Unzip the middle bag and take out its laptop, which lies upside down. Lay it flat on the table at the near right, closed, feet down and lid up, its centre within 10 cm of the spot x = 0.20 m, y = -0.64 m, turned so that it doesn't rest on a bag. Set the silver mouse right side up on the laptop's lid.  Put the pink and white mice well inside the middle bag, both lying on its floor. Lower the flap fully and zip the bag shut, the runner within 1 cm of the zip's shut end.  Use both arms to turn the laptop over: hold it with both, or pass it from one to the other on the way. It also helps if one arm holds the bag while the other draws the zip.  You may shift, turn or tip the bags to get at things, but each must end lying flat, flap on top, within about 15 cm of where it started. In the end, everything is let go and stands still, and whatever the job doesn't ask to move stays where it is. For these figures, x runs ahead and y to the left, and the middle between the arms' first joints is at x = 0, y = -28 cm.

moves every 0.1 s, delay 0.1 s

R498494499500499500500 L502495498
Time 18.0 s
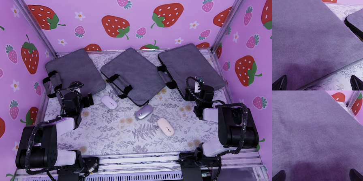C561 R585713372509548587599484498094 L417712362491552585599495513094

R496487498499497500500 L504490496499499500500
R490470496498494500500 L510475490497498499500
R484452496498491501500 L515460486496496499500
R470449501497487501495 L521456482496494499495
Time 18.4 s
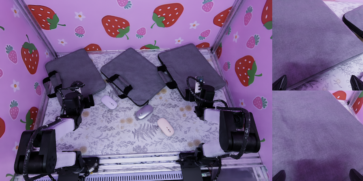C561 R584710371508550586599484500094 L420709359492554584599496512094

R456461502494484501495 L524464477494493499495
R436488505489481501489 L528487469490492499491
R425505507487480501492 L529500466489491500494
R419508512488480501488 L531503466491490500489
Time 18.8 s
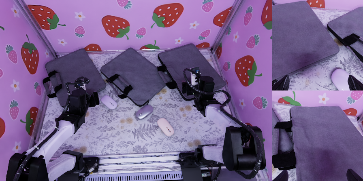C561 R569696374493551586597485517084 L433697354494556583599494511086

R419507516489482501492 L531499468494489500492
R420503518491483502487 L531494471496488500488
R420500519492484502491 L531492472498487500492
R420500519492484502487 L531495473498486500489
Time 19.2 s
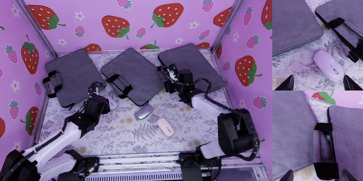C561 R541699378473560575591489541069 L449697344494562578599495511071

R419500519492483502491 L530498472497486501492
R419501518492483502487 L529497472498487501488
R419502516492482502492 L529496472499487501492
R428507510492484502492 L530495472499488501489
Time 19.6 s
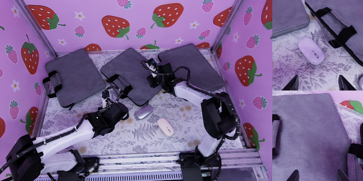C561 R515699385460565565582493557052 L465698335492566574599495515057

R438511504492486502495 L531496473499488501492
R454518496493490501500 L530496473499488502488
R464522493495493501500 L530496473499489502492
R470526490497496501500 L528496473500490503489
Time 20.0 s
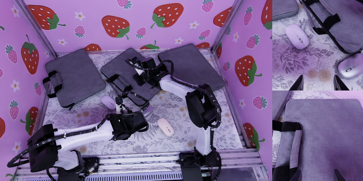C561 R496703387451568555573497568046 L481697326489569571598495520043

R472527490 L527495474500491503493
R476522493 L517495481500492504494
R481520494 L508496487501493504500
R489514498 L496496494501494505500
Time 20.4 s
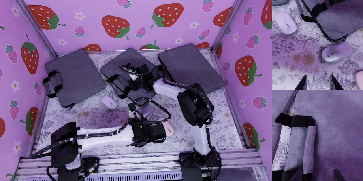C561 R488711382449570551570500571046 L495697318488571570597492524033

R494507501 L491497498501495505500
R497503502 L490497500501497505500
R498502502 L491497501501498505500
R498503501 L492497501501499505500
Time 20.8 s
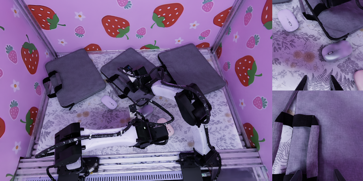C561 R487713382449569551571500571046 L495697317485571569596493528032

R498504500 L493497501501499505500
R499504500 L494498501501499504500
R499504499 L496498501502499503500
R499503499 L497498502
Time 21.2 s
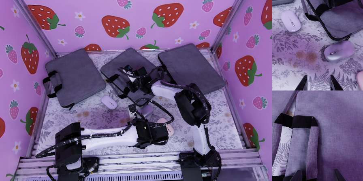C561 R486713382449568552571500570046 L494697317483571568596495529032

L499498502
L500498502
hold
hold
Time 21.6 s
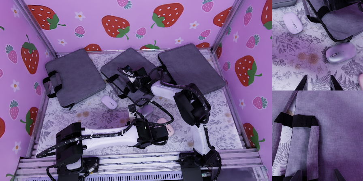C561 R486714382449568552571500570046 L493696317481570569596497529032

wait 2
R497506502
R492512504
R487518507500499500500
R483517510
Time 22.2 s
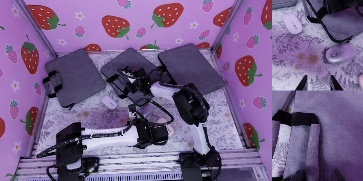C561 R486717382449569551571500570046 L493696317481569570596497529032

R483509511
R488510508500499500500
R495508502
R499505499498499498500
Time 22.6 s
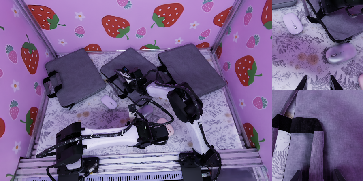C561 R481720385447566553571499571046 L493696317481569570596497529032

R502505497497499497500
R502505497497499497500
R502505497497499497500
R502505497497499498500
R502505497497499498500
R502505497497499498500
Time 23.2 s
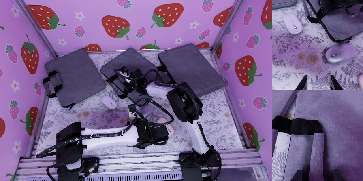C561 R480720386447566553571499571046 L494696317481569570596497529032

R502505497497499498500
R502505498
R502505498
R501505498
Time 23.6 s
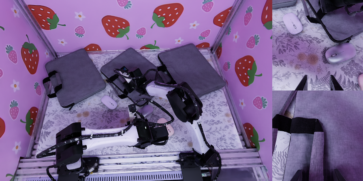C561 R480720385448568552571499571046 L494696317481569570596496529032

R501505498
R501505498
R501505499
R501504498
R501504498
R500504498
R501504498
R501504498
R501504499
R501504499499500499460
R501504499499501499460
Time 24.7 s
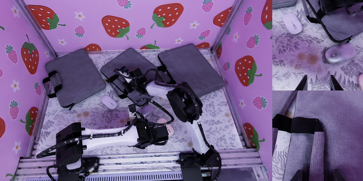C561 R480720385448568552570499571036 L494696317481569570596496529032

R501504498499501499473
R502504499500501499481
R502504499500501499481
R502504499500501499481
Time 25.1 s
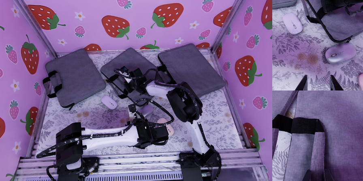C561 R480720385447568552570500571019 L494696317481569570596496529032

R502504499
R502503499
R501503499
R501503499
R501503498
R501503499
R501503499
R501503498
R501503499
R501503499
R501503499
R501503498
R501503499
R501508501498503498490
R500512503498507497490
R497511506498510497490
R495511509498512497490
R494511509497514497490
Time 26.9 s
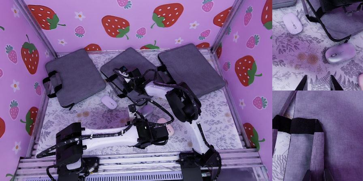C561 R479720387449567554572499569020 L494696317481569570596496529032

R495511509497515497490
R496511510497516498490
R498510510497517498490
R499510510497517498490
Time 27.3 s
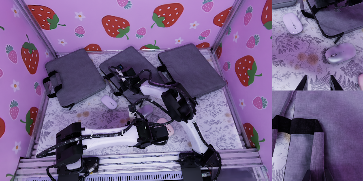C561 R474720390454567559578499563020 L494696317481569570596496529032

R500509511497518498490
R502509511497518498490
R505510511497518498490
R508506509498514499490
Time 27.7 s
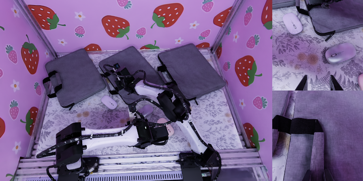C561 R469720392460567562583499555020 L494696317481569570596496529032

R509501508499510500490
R510501506499508500490
R510501506499508500490
R510501505499508500490
R510501505499508500490
R510501505499508500490
R511501506499508500490
R510501505499508500490
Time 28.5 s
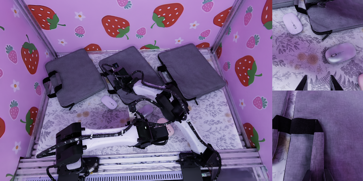C561 R468720392461567564585499553019 L494696317481569570596496529032

R508501504499507500490
R508501503499506500490
R507501503499504500490
R505501502
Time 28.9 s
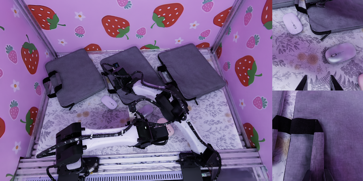C561 R469720393464567565587499549019 L494696317481569570596496529032

R504501501
R503501501
R502501500
R502501500
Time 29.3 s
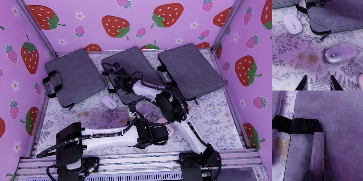C561 R469720393465567566588499547019 L494696317481569570596496529032

R502501500
R502501500
R502501500
R502502500
R502501500
R502501500
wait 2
R502498500
R502494501500499501490
R504494501
R505495500
R506495500
R507495500
R507498499500499500490
R505502498499499499490
R503501497
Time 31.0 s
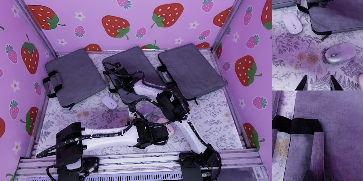C561 R471720393466567566589499546019 L494696317481569570596496529032

R503501497
R503501497
R503501497
R503501497
R502501497
R503501497
R502501497
R503501497
R503501497
R502501497
R502501497
R503501498
R503501497499498499504
R502501497
R502501497
R502501497499498499490
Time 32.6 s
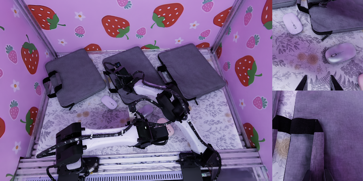C561 R471720393466567566589499546019 L494696317481569570596496529032

R503501497
R503501498499498499514
R502501497499498499507
R502501497
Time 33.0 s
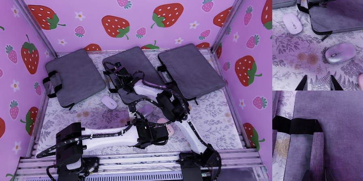C561 R472720394466567566589501545025 L494696317481569570596496529032

R499501495501496498500
R498501496501496498500
R498501496500496498500
R498501496500496497500
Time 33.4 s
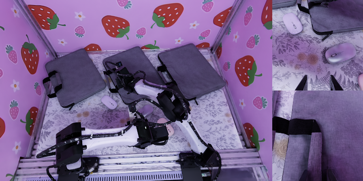C561 R472720394466567566589501545027 L494696317481569570596496529032

R498501496500496497511
R498501496500497497511
R498501496500496497507
R496502495500496498500
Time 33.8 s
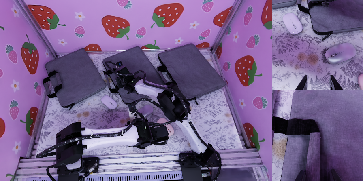C561 R473720394467567566590501544037 L494696317481569570596496529032

R496501495501496498500
R495501495501496498500
R495496495501496498500 L499504506497502500500
R495490496500496498500 L498508513495503500500
R494475497500496498500 L496517527490505500500
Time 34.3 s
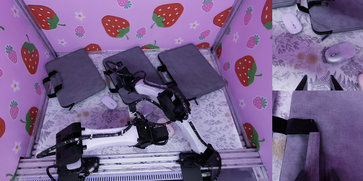C561 R473720394467568566590501544037 L494697318482570569596496529032

R493460498501496498500 L493524538486507500500
R491446499502496499500 L497528543484510499500
R489433503505496502500 L504530543484512497500
R490430505505496506500 L513531536487513497500
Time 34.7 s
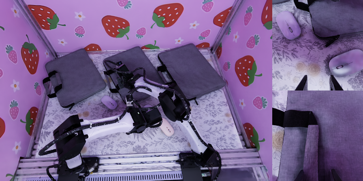C561 R476719391472576559589498545037 L490703330482578559596501528032

R489426508506496512500 L518536530490511498500
R493427506501495518500 L524538524494509498500
R497426504496494523500 L528534524498507497500
R500425501493493527500 L527524523500505495500
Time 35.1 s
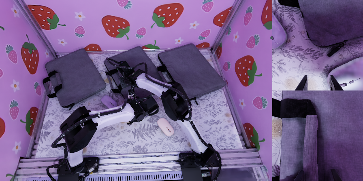C561 R481719388474584547590503544037 L491716339485585551598505521032

R499425500492492529500 L523517521502503495500
R492429501495492529495 L516507515502502496500
R483436502498491527495 L511501510502501496500
R470444503503489526486 L507498507501501497500
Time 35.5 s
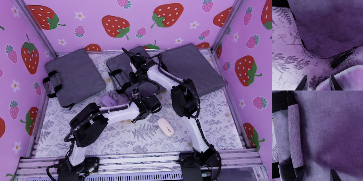C561 R495716386467590527591523535035 L496722344488585551598503518032

R463449506508488524488 L505498506
R460453512511489523481 L504498505
R463460516512490521487 L503499505
R466465518513491519484 L502499504
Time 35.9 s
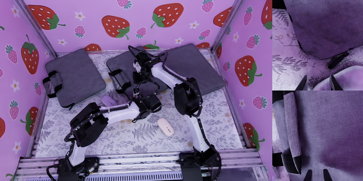C561 R495715383458589515588536532013 L497722344489585551598502518032

R468471520513491518490 L502499503
R467471519514491516500 L502500502
R465469518516491515500
R463464518518491514500
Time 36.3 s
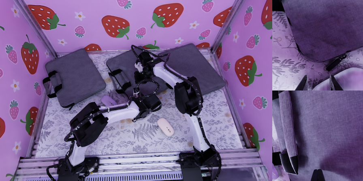C561 R497717383454588511586541529000 L498721345490585552598501517032

R463461520519491514500
R462458522520491514500
R462458522520491514500
R467460523519493513500
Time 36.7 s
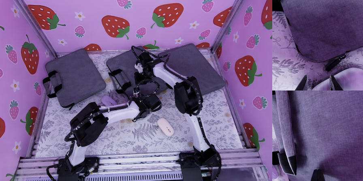C561 R496718383453588510586542530000 L498722345490585552598501517032

R471462522518494512500
R477468520516496510500
R485474518513498507500
R492478516510500505500
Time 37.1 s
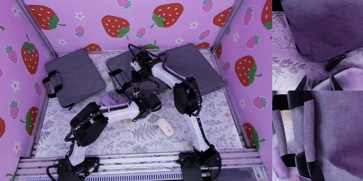C561 R490714385446583514580546538000 L498722345490585552598501517032

R495481513508500504500
R497486509506501503500
R499493505503501501500
R501500502
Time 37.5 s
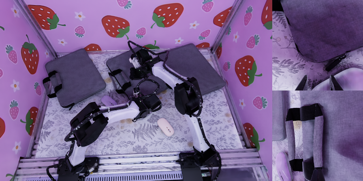C561 R488708388442579520578546542000 L498722345490585552598501517032

R502505499
R503506499
R503506499
R503506499
R503506499
R503506499
R502506499
R502505499
R502505499
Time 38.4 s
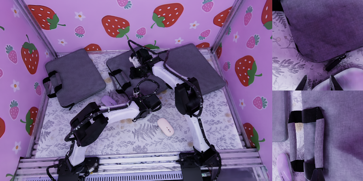C561 R488708388442579521578546542000 L498722345490585552598501517032

R501504499
R500504499
R500504499
R500503500
R500503500
R500503499
R500503500
R500503500
R500503500
R500503500
R500503500
R500503500
R500503500
R504504503500499501500 L503500501500497501500
R509506506 L506500503500495502500
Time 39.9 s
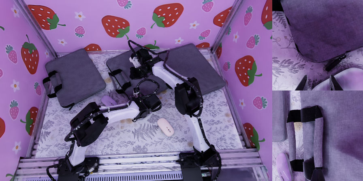C561 R488708388443579520578546542000 L498722345490585551598501517032

R514508510501497503500 L514500506500494502500
R519510514501496504500 L518499507500494502500
R519514513501496505500 L520500509500496501500
R514517509501495504500 L519502509501499501500
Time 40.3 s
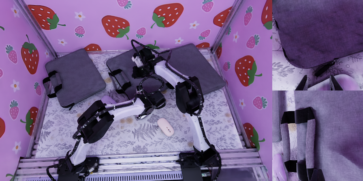C561 R493710392442579520578547541000 L503722349488586550597501522032

R504520503501495504500 L512506506
R498521500502495503500 L507510504
R495521498502495503500 L502512502
R494519498502496503500 L501511503
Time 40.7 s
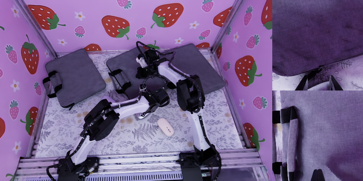C561 R497717394441578519577548541000 L507724352487586550597501523032

R494510500503497503500 L501504502
R496506499502497502500 L501500500501500500500
R497506497
R498507496
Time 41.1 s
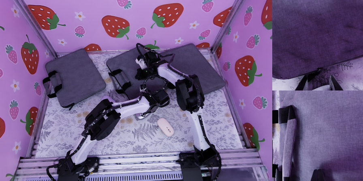C561 R496719395439576520576549543000 L508725352487585550597501523032

R498506496
R498506496
R498507496
R499506496
R500506496
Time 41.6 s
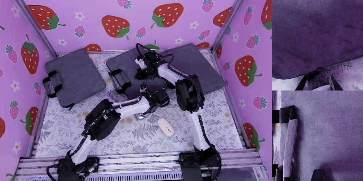C561 R496719395438576520574549545000 L508725352487585550597501523032

R500506496
R501506496
R501506497
R501506497
R501505497
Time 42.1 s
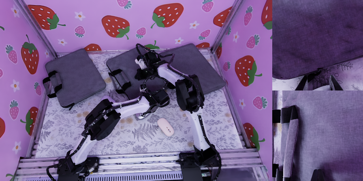C561 R495719395437575520574550546000 L508725352487585551597501523032

R501505497
R501505497
R501505497
R501505497
R501505497
R501504497
R501504498
R501504498
R501503498
R501503498
R501503498
R501503498
R501503499
R501503499
R501503499
R501503498
R501503499
R501503499 L500500499
R501503498
R501503499
R501503499 L501499499
R501503498
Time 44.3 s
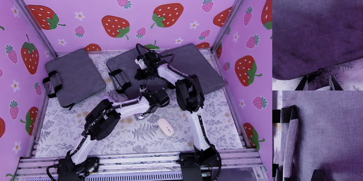C561 R495719395437575520574550546000 L507725352487585551597501523032

R501503499
R501503498
R501503499
R501503499
R501503499
R501503499
R501503499
R501503498
R501503499
R501503499
R501503499
R501503499
R501503499 L501499501501500499476
R501503499 L501499501501500499475
R501503499 L501499500500500500487
R501503499
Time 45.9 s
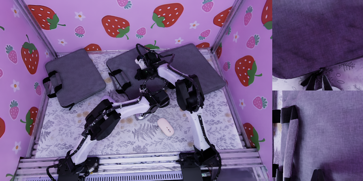C561 R495719395437575520574550546000 L507725352486585551597502524011

R501503499
R501503499
R501503498
R501503498
R501503499
R501503499
R501503499
R501503498
R501503498
R501503499
R501503499
R501503498
R501503498
R501503499
R501503499
R513534483490502491500
R526564467480503484500
R540590447471504476500
R554614427462505468500
R553610430463504469500
R552606431464504469500
R554603433465505469500 L495497498
R557604434465506468500 L488494496
R553597440468506471500 L481495491500501500500
R548590446470505473500 L475496487
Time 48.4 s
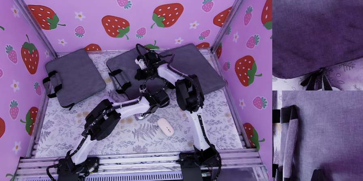C561 R495720395437575520574550546000 L507725352487585551597501524011

R544583452473505475500 L471496486499503500500
R540576457475505478500 L468497485498503501500
R537570461477505479500 L468496488498509501500
R533566464479504481500 L467496492499513502500
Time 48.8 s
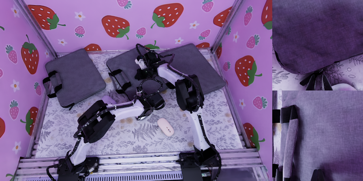C561 R495720395437575520574550546000 L502725349491585553598499519011

R531564467480504483500 L470495496499519502500
R528559469482504484500 L474495499500522502500
R526554472483503485500 L479494501500525501500
R523550474484503487500 L482494503501528501500
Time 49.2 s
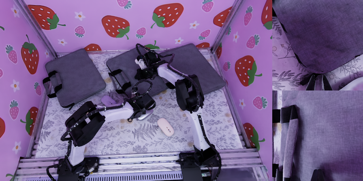C561 R495720395437575519574550546000 L494725348499585552600498504011

R523550473484503487500 L485494504502529502500
R524553472483503486500 L488493505503531502500
R523552472483503486500 L490493507503531501500
R523552472483503486500 L490493508504532500500
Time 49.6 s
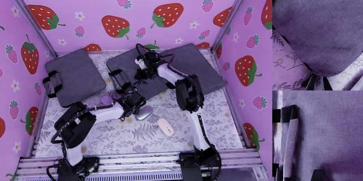C561 R495720394437575519573550546000 L490725350512586550598498480011

R523554470483503486500 L491497508503532500500
R523554470483503486500 L492500508502532501500
R522553470483503486500 L491503508501531501500
R521551471483502487500 L489505507500531501500
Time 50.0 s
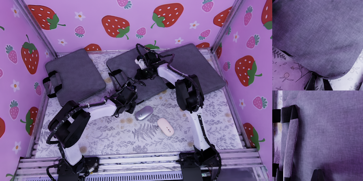C561 R495720394437575519573550546000 L487725352525586544589498453011

R521551471483502487500 L489504511501530500500
R521552470483502487500 L489503515501530500500
R522554469482502486500 L490503517501529500500
R521553469483502486500 L490503519502529500500
